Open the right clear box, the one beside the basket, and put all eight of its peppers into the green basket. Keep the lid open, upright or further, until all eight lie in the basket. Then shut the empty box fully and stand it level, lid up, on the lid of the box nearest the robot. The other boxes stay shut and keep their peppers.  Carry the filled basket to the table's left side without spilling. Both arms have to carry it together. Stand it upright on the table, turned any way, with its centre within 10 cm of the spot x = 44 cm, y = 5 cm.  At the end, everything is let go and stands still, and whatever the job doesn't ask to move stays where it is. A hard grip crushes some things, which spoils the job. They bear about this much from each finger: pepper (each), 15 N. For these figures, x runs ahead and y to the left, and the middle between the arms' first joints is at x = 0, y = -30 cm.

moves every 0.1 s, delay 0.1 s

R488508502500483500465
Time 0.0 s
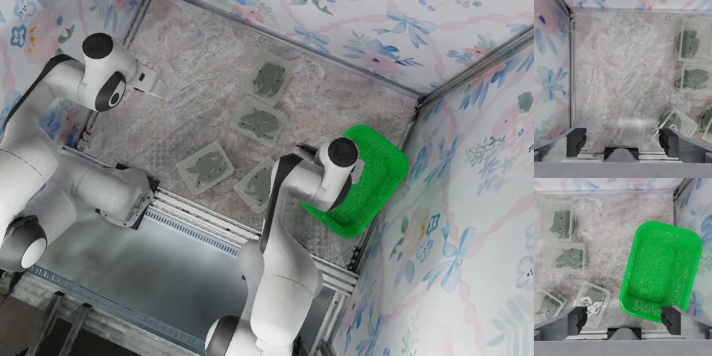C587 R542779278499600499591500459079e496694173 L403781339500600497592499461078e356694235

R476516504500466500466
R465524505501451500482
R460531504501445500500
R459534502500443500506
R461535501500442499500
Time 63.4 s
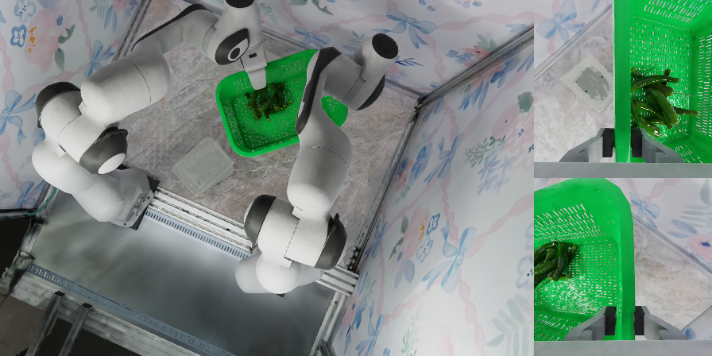C587 R548782336480598492594521525017e514694235 L485786356506595470524470408018e400698292

R422494501502519502490 L438482540501517499490
R422494502503519502490 L440481540501517499490
R423494502503519501490 L443481541501518499490
R423494503502520501490 L445482541501518499490
R423495503502520501490 L447484541500519499490
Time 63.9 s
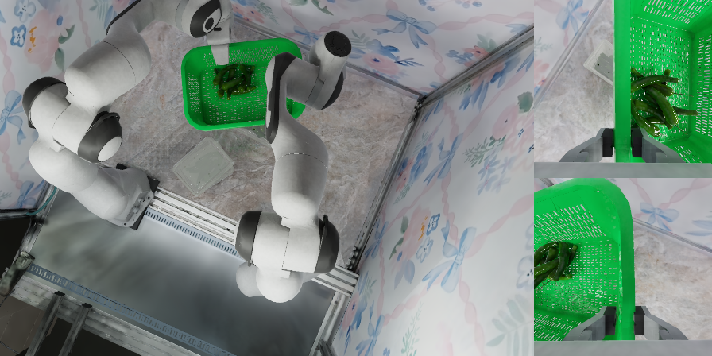C587 R519781341479598498598521505017e509693231 L461786374500596470503470405018e395698297

R423497504501521501490 L449485540500519499490
R423498505501521501490 L450487540500519499490
R425503504501520501490 L454492536500518499490
R427508504502519501490 L456497533500517499490
R435520507502514501490 L456508527500513500490
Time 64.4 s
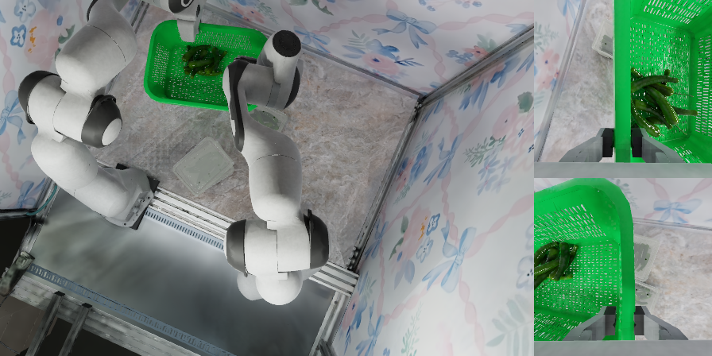C587 R490782345479598503596522482017e504693231 L441787391494596471481471406018e393700303

R441530511501510501490 L456517523500508500490
R447541512501506500490 L457528519500505500490
R451547514501505499490 L458536517501504500490
R454550514500504499490e479519533 L459541516502503500490
R454551513500503499490e479522534 L458542514503503500490
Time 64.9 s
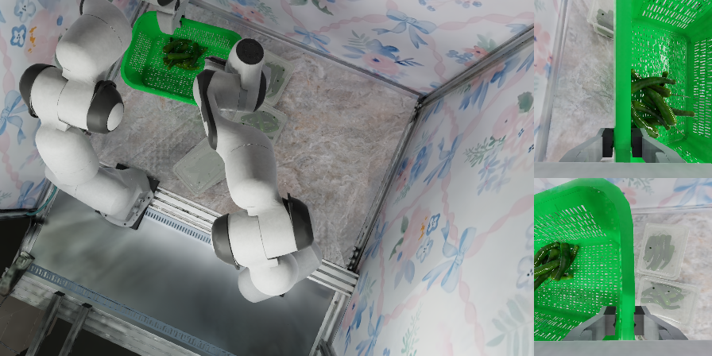C587 R468799348478597506593523471017e496698239 L424803399491595469472468410018e392705311

R461551512 L463541511503502500490
R468550511 L469540509503501500490
R479550509 L479539506503501500490
R488550507 L487539504503500500490
R495550505 L493539502504500500490
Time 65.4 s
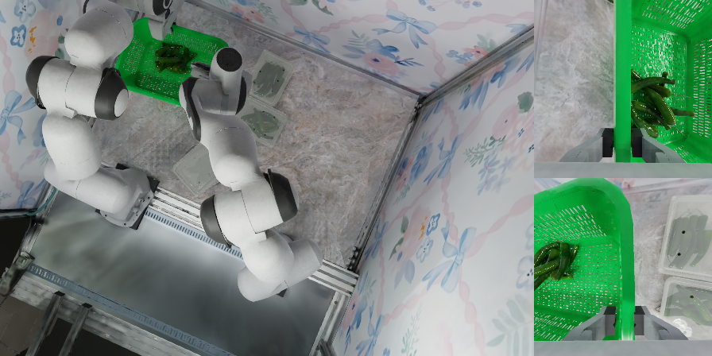C587 R457818350478597506592523469017e489705249 L415821402491595469470468410018e392711318

R499550505 L497540500503499500490
R501539505 L499529500503499500490
R501528505 L499518500503499499490
R501517506 L498507500503499499490
R501509507 L498501501503498499490
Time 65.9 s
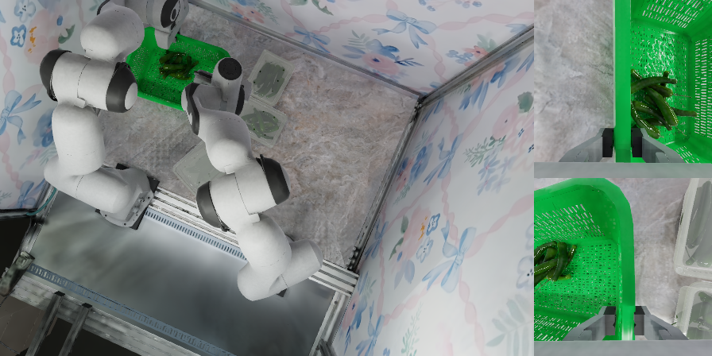C587 R457834350479598505592522469017e486712256 L415836402489595470469469410018e395717323

R500505506 L497501500
R500504505 L497501499
R500504505 L497501499
R500504505 L497501499
R500504505 L497501499
R500504505 L497501499
R500504505 L497501499
R500504504 L497501498
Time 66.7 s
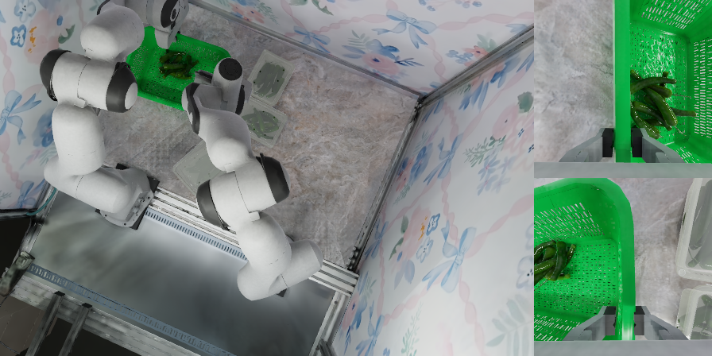C587 R457834350478597506592522469017e486713257 L415836403490595471469469410018e395717323

R500504503 L498501498
R500503502 L498501497
R500503501 L498501496
R500503500 L498501495
R500503500 L498501495
R500503500 L498501495
R500503500 L498501495
R500503500 L498501495
R500503500 L499501495
R500503500 L499501495
R500502500 L499501495
R500502500 L499501495
R500502500500500499530 L499501495500499500530
R500502500500500499530 L499501495500499500530
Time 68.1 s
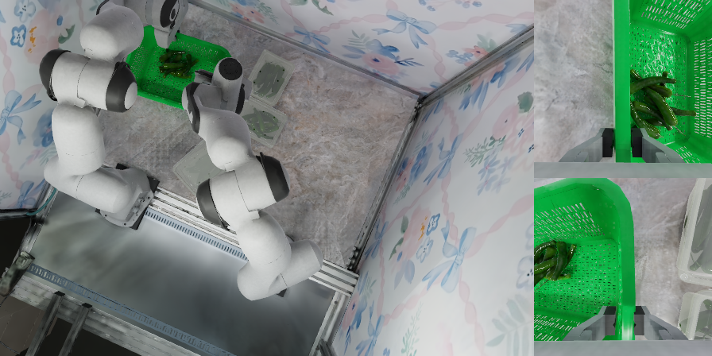C587 R457834351478597507593523470017e486714258 L415836403490595472469470410018e395717323

R500502500500500499529 L499501495500499500528
R499499499500500500508 L500497498501499499507
R499494499 L501493501
R498490498 L502490502
R499490498 L501490501
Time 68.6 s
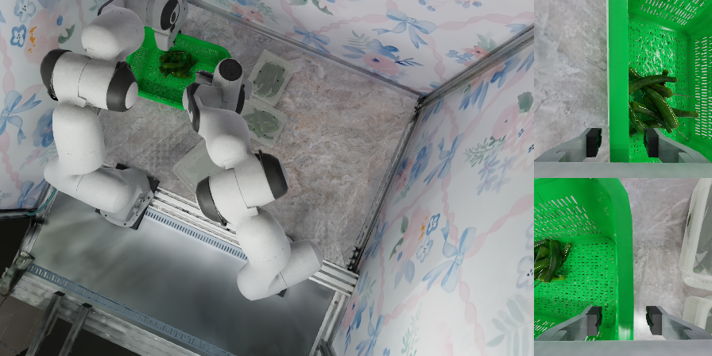C587 R457837352479598507593522470047e486715259 L414838402490595471469470410045e395718324

R499492496 L501491500
R500493495 L501492500
R502484493 L501486501
R504476492 L501479503
R506465491 L501468503
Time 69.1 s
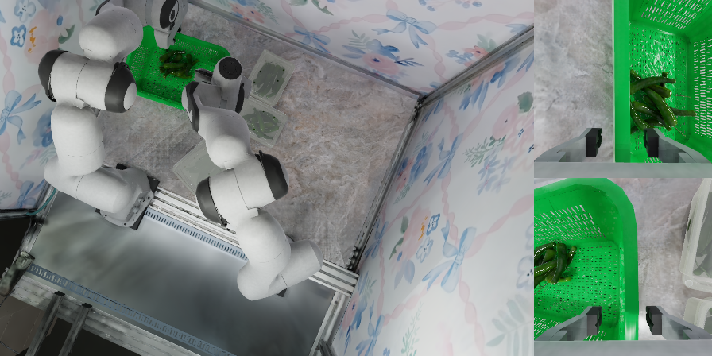C587 R457834353478597508593523471047e486713257 L415835403491596473469472409045e394715322

R508457490 L501459504
R508447490 L501448504
R505441491498501497500 L500440503
R503437491498501497500 L499436501
R500436491499501496500 L498435500
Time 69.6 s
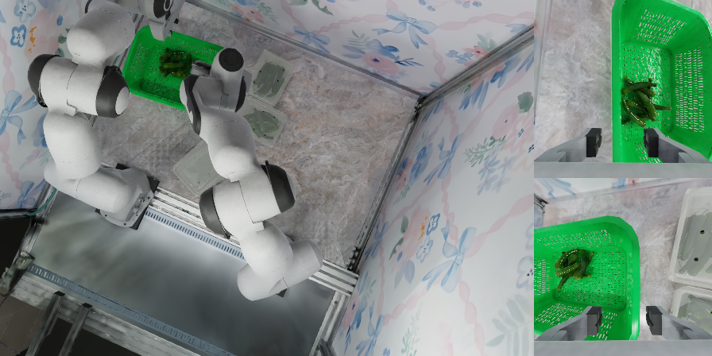C587 R457815353476597508592526471047e489706251 L416816404493596473469472409045e391710317

R501456492499501496500 L497454500499499503500
R503477493499501496500 L496475501499499504500
R505496494498502496500 L495494502499499504500
R507507495498502495500 L495504502499499505500
R507509496498502495500 L495507502499499505500
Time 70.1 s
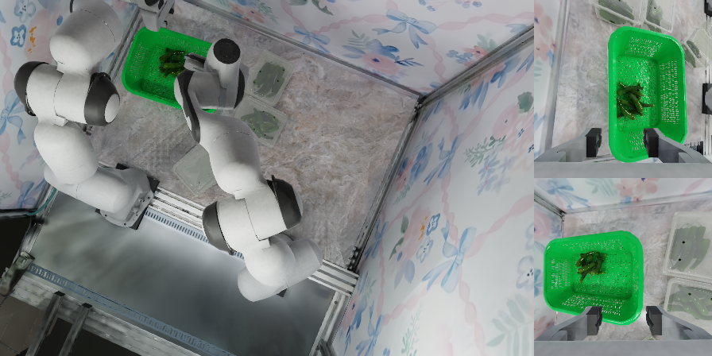C587 R456802352475596508592526471047e492701244 L417803404495596473469473409045e389705312

R506508497499501495500 L496507502499499505500
R504506498499501496500 L496507503499500505500
R502504499 L498505503499500504500
R501503501 L500503504
R500502501 L501500504
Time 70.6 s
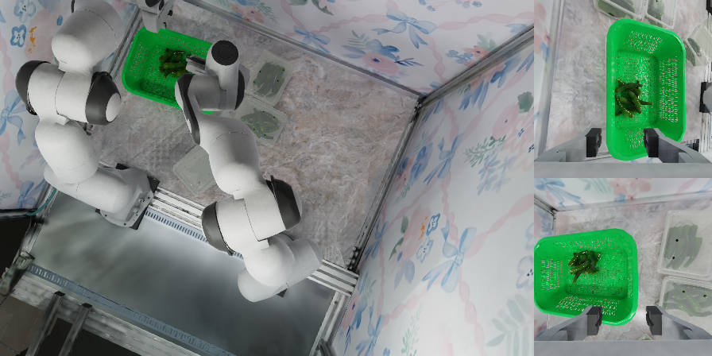C587 R457803351479598507593522470047e492701244 L415805404491595472471470409045e389706313

R500501502 L502498504
R500501502 L502498502
R500501502 L502498501
hold
R499500502
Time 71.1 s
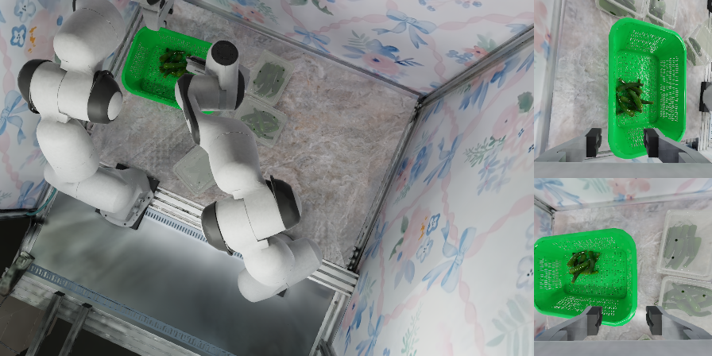C587 R457804351479598507593522470047e491701244 L416805405490595472471470409045e390706314

R499500502
R499499502
R499499502
R499499502
R499499502
R499499502
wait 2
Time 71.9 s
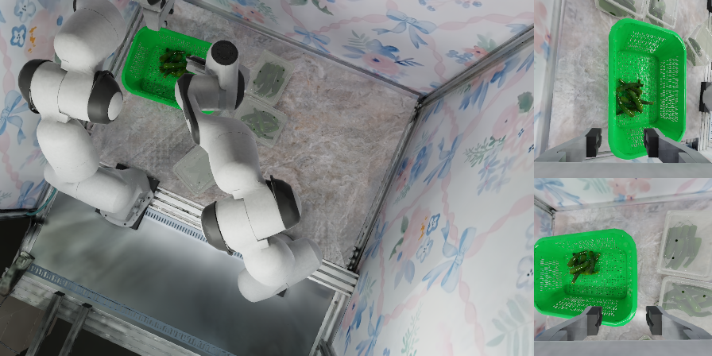C587 R457803351479598507593522470047e491701244 L416805405490595472471470409045e390706314

hold
hold
hold
hold
hold
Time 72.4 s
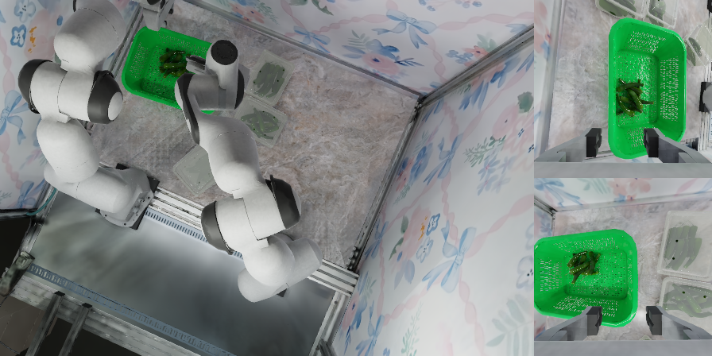C587 R457804351479598507593522470047e491701244 L415805405490595472471470409045e390706314

hold
hold
hold
hold
hold
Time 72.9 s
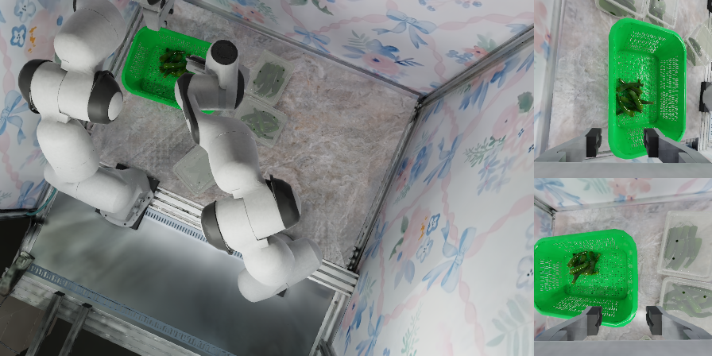C587 R457804351479598507593522470047e491701244 L416805405490595472471470409045e390706314

done
